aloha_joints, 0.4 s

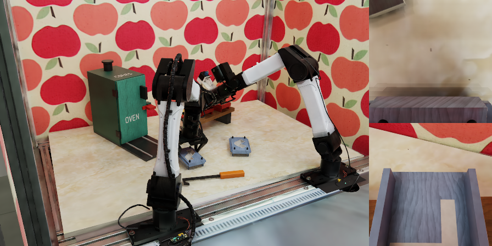R joints 22 116 82 -1 3 2, 532 -97 123, 78 25 -58, 31 -95 1, 78. L joints -39 108 71 -41 -9 -38, 316 83 27, 25 0 -97, 0 -100 0, 78. Camera -699 577 632, 83 -40 -40, -43 -90 0
[-0.679, 1.893, 1.246, -0.713, -0.166, -0.669, 0.83, 0.387, 2.028, 1.432, -0.016, 0.059, 0.026, 0.83]

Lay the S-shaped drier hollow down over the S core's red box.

[-0.681, 1.876, 1.269, -0.758, -0.171, -0.669, 0.74, 0.384, 2.046, 1.412, 0.032, 0.050, 0.025, 0.72]
